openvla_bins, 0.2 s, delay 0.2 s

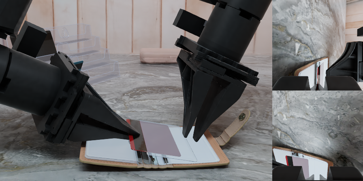R 68 45 424, -41 89 22, 91 37 20, 11. L -9 47 410, 78 32 54, 48 -85 -19, 2. Camera 187, 0 -96 -29

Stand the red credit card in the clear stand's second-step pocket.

128 128 128 128 128 128 45 120 125 125 127 128 130 0
